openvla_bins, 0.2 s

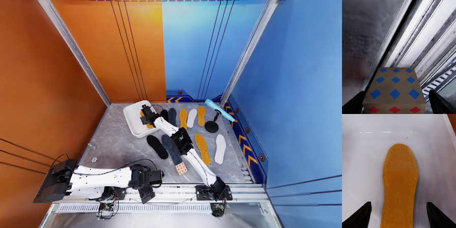R -203 33 937, -37 -3 93, 86 -39 33, 76. L -142 430 621, -1 73 69, 51 59 -62, 92. Camera 788, -1 -65 -76

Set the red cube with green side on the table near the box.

142 124 110 126 132 131 212 128 128 128 130 127 129 240
